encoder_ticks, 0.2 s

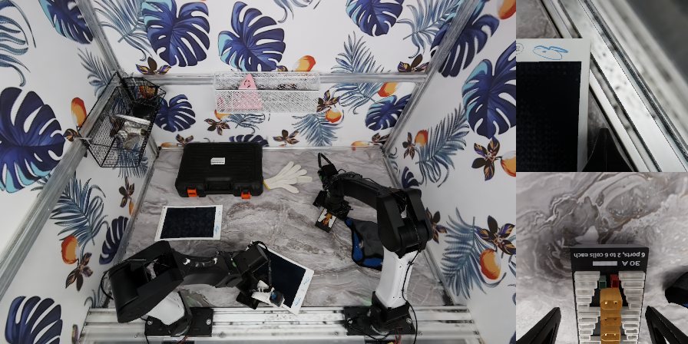R joints 16 114 76 -46 8 49, 378 -223 30, 14 -10 -98, -57 -82 0, 81. L joints -59 86 27 -11 32 54, 57 41 14, -30 -52 -80, -87 48 1, 0. Camera -121 60 897, 63 0 -77, 0 -100 -1
2227,3341,2918,1528,2140,2611,81,1373,3022,2355,1925,2408,2663,0

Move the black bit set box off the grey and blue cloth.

2227,3349,2902,1540,2138,2610,39,1382,3032,2336,1925,2397,2664,0
